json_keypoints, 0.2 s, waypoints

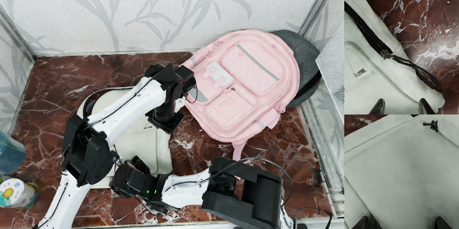R 212 145 29, 51 59 -63, 75 -67 -2, 72. L 331 1 88, -5 7 -100, -59 -81 -3, 36. Camera -7 -26 789, 48 0 -87, -4 -100 -2
{"right": {"points": [151.3, 74.3, 105.0, 177.7, 175.4, 30.1, 246.7, 113.9, 28.5]}, "left": {"points": [336.4, -7.5, 207.5, 314.2, -21.8, 87.2, 347.2, 23.3, 88.7]}}

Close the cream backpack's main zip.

{"right": {"points": [150.3, 71.7, 100.6, 177.4, 170.4, 22.8, 245.9, 108.4, 22.9]}, "left": {"points": [340.5, -21.9, 221.3, 312.9, -29.7, 101.4, 363.8, -5.7, 101.4]}}
